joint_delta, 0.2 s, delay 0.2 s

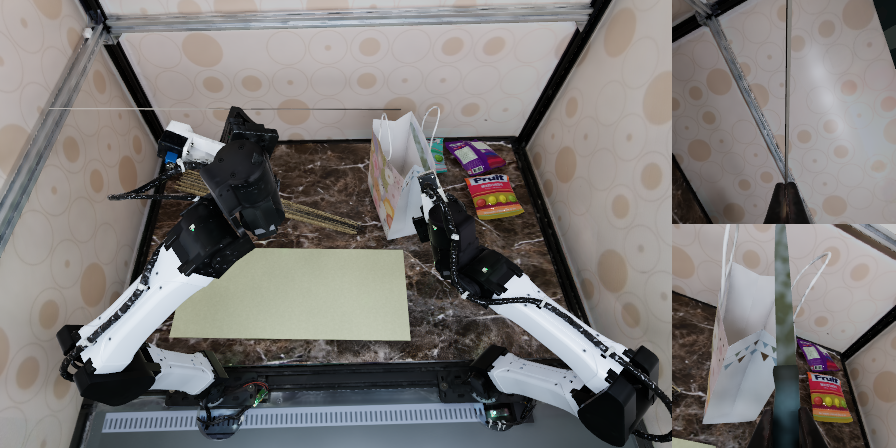R joints 39 59 52 -14 40 -10, 321 -185 301, 95 -5 -29, 7 -92 39, 17. L joints -53 76 101 -20 -69 -61, 293 172 556, 96 29 4, 8 -41 91, 0. Camera -172 27 985, 53 -1 -85, -1 -100 0

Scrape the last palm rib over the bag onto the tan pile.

R483330354373176446483 L656417357273639231499
